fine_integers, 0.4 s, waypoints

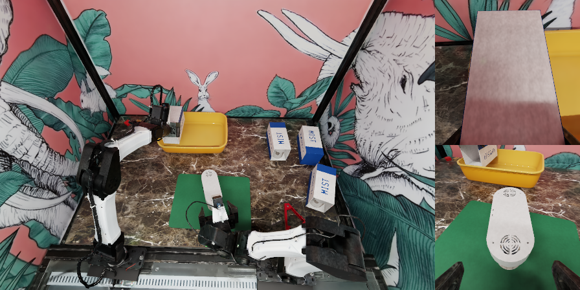R 180 -42 108, 86 28 -42, 30 -95 -2, 95. L 544 210 128, 70 0 -71, 1 -100 1, 79. Camera -106 -73 878, 60 5 -80, 8 -100 0
18012,-4175,10760,-24734,-3685,-15799,9480,54359,21023,12792,29012,173,11966,7882

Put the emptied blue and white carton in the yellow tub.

18058,-4932,10694,-24935,-3708,-16056,9480,54077,21238,9396,29248,476,11948,7524
